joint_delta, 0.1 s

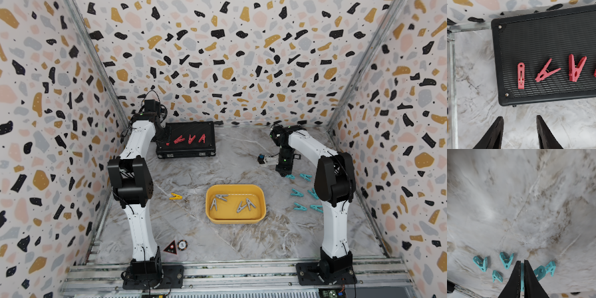R joints 15 126 105 -77 6 -55, 384 -215 72, -10 -12 -99, 94 -34 -5, 3. L joints 2 124 115 -53 0 6, 529 330 155, 47 1 -88, -4 -100 -4, 41. Camera -134 80 879, 64 -3 -77, -2 -100 2

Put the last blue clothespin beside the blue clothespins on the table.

R470503494534494500497 L500500500500500500501
